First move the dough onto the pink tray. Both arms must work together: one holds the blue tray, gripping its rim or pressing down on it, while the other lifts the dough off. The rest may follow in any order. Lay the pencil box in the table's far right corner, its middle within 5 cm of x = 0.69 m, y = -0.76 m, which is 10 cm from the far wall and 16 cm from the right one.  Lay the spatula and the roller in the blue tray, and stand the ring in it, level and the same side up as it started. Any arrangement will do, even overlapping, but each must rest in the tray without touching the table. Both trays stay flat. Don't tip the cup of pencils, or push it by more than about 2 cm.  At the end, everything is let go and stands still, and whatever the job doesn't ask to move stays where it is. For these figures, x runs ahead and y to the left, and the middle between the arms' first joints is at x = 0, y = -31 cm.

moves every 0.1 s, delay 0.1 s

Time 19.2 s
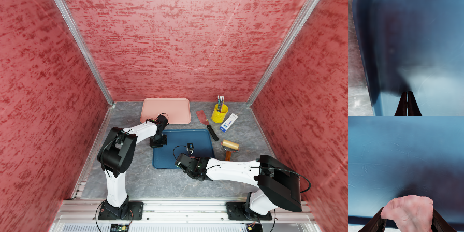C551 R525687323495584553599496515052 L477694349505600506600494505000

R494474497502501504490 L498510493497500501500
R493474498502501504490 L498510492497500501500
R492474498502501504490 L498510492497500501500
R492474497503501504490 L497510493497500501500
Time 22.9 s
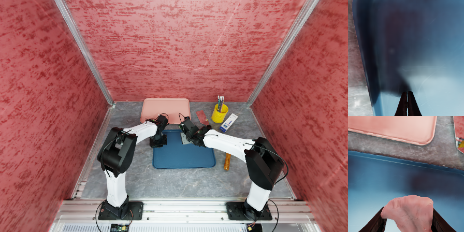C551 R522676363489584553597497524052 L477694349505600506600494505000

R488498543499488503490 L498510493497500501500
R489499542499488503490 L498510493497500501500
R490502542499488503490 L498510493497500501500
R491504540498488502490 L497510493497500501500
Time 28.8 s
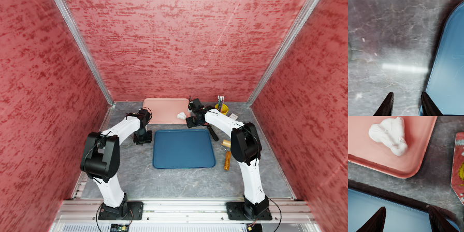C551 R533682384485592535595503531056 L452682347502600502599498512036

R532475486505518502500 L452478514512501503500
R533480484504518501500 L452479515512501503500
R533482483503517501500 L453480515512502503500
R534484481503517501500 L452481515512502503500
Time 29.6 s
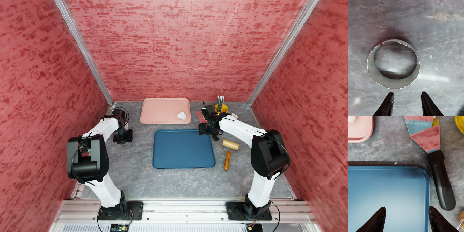C551 R553679367495595532600504503056 L424683350499599510599499516036

R535492476501514499500 L456487514510502504500
R536493475501514499500 L470487513509503503500
R535493475501513499500 L482487512507503503500
R535494475501513499500 L492486512507503502500
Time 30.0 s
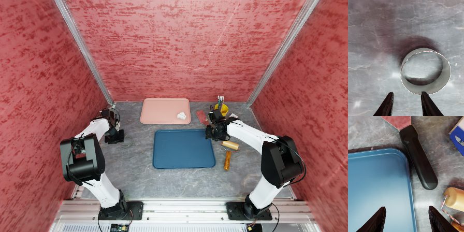C551 R563680357499596528599504490056 L414683350497599513599501516036

R535495475501512498500 L494486511507502502500
R535496475501512498500 L494486511507502502500
R535498474501512498500 L494486510506501502500
R525496483502509498500 L495486509505501501500
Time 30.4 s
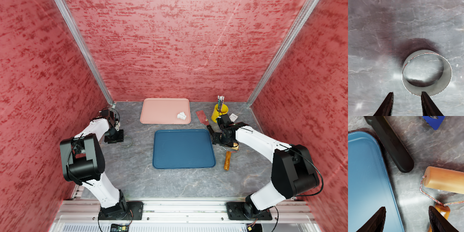C551 R573681347502597524598503479056 L414683351497599515599501514036

R523496486502508498500 L495487508505500501500
R521496488502507498500 L496488507505500501500
R522497486502507498500 L498490504503500501500
R518496489502505498500 L499492503
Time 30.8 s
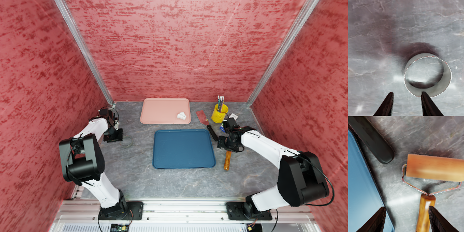C551 R579682342504598522596502473056 L413681352496598517599501514036

R515496492503505498500 L500494502
R514496493503504498500 L500497500
R514497493502505498500
R513496495503504498500
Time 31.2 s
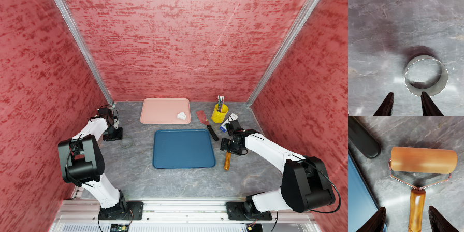C551 R582683338505598521595502470056 L413680353496598519599502514036

R512496496503504498500
R512496495502504498500
R512496495502504498500
R510495497503503498500
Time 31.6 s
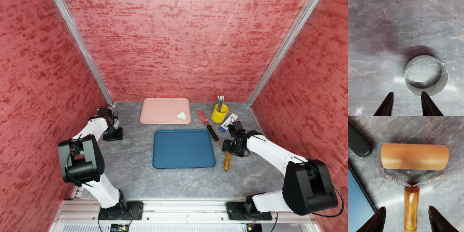C551 R584683337506598520595501467056 L413680353496598519599502514036

R508496497503503498500
R507495499503502498500
R506495500503502498500
R506495501503502498500
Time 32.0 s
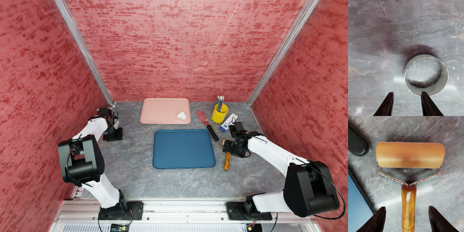C551 R585683336506598520594501467056 L413680353496598519599502514036

R506495501503502498500
R506496501503502498500
R504498501
R502499501
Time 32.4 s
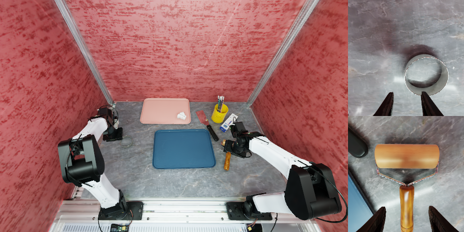C551 R586682336507597521594501466056 L413680353496598519599502514036

R501500502
R500500502
R500500502
hold
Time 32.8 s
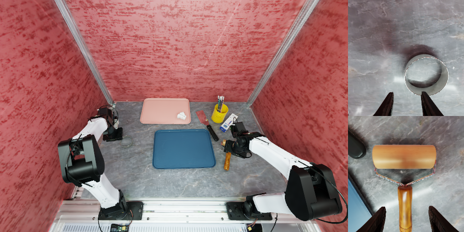C551 R586682336508597522594500465056 L413680353496598519599502514036

hold
hold
hold
hold
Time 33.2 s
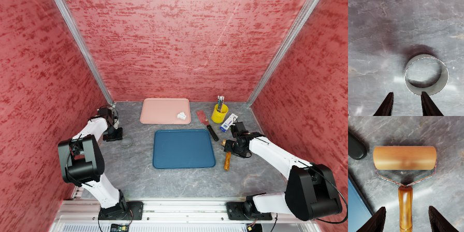C551 R586682336508597522594500465056 L413680353496598519599502514036

hold
R499511500 L500511501
R498522501 L499522502
R498531501 L498533503
R497535503 L498543501
R497528506 L499543499
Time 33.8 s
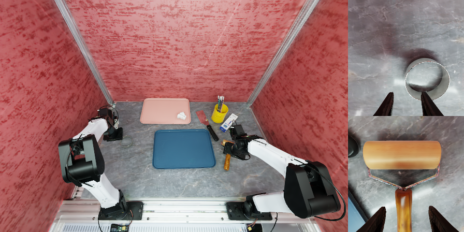C551 R587689335508597521594500465056 L412683354495598521599502514036

R497520508 L499537499
R497510509 L499525499
R497506506 L499518499
R497505503 L500517497
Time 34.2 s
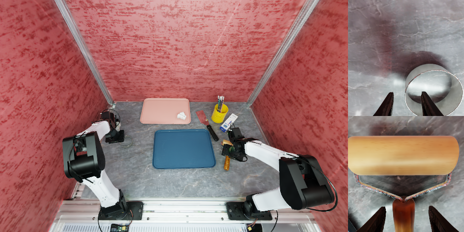C551 R586693337508597523594501465056 L412688355495598522599502514036

R498505500 L500517495497499499500
R498505499 L501515494497499499500
R498506498 L500510495
R498505498498499500460 L500503498499499500464
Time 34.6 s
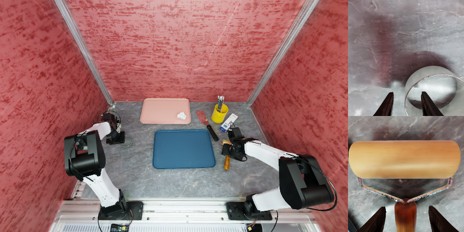C551 R586694337508597523594501465056 L412692354496598519599502514036

R499503499499499500460 L499500500500499500464
R499501500499499500463 L500500501500499500486
R499500499499499500472
R499500499499499500472
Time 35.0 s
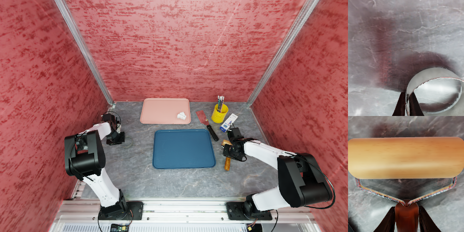C551 R586694337508597523594501465028 L412693354495598519599502514004

R499500499499500500472
R499489498 L500488499
R498478497 L500477498
R497462496 L501461497
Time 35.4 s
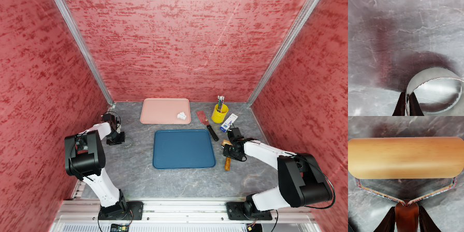C551 R586694336508597521594500465028 L412692353496598518599502515004

R497448497 L500446498
R497454501504500501490 L500450499503501501498
R498468501504500501490 L500462498503501501497
R499485498 L501479495
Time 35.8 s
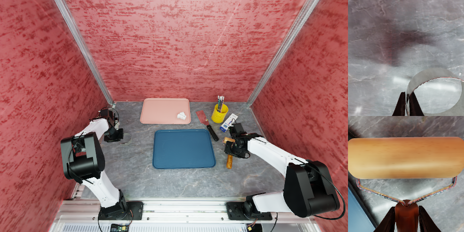C551 R586683336508597522594500465028 L412682354495598519599502515004

R500491498 L501488495
R499490502 L500487498
R498490504503500501490 L499487500
R498490505503500501490 L499487501
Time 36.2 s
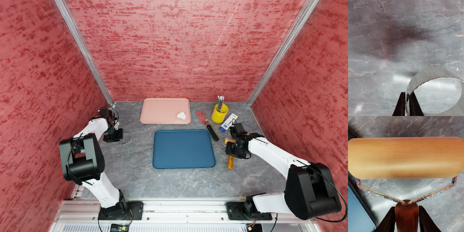C551 R586683334508598519594499465028 L413682352496599516599501515004

R498490505503500501490 L499488503503500501497
R498492505503500501490 L499491503
R499496503 L499496502
hold
